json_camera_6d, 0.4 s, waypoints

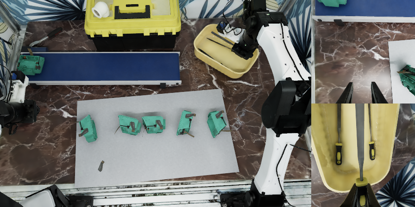R 315 -196 892, 13 8 99, 58 -82 -1, 14. L -393 20 781, 0 -3 100, 100 -2 0, 31. Camera 871, 0 -39 -92
{"right": {"position": [0.315, -0.196, 0.892], "rotation": [-0.805, -0.573, 0.153, 0.579, -0.816, -0.012], "gripper": 0.014}, "left": {"position": [-0.393, 0.020, 0.781], "rotation": [-0.016, -0.999, -0.034, 1.000, -0.016, -0.005], "gripper": 0.031}}

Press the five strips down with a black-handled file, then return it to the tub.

{"right": {"position": [0.325, -0.195, 0.912], "rotation": [-0.819, -0.530, 0.221, 0.548, -0.836, 0.029], "gripper": 0.000}, "left": {"position": [-0.393, 0.020, 0.781], "rotation": [-0.017, -0.999, -0.034, 1.000, -0.016, -0.006], "gripper": 0.031}}
